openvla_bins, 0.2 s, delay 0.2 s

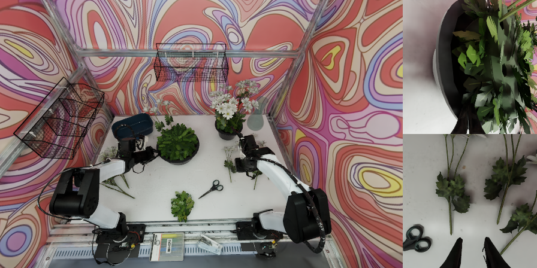R 205 172 851, -4 38 93, 100 -5 7, 23. L -230 104 910, 62 -8 78, 68 -45 -59, 4. Camera 857, 1 -64 -77

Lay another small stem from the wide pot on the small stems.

110 117 130 139 120 121 63 128 128 128 128 128 128 9
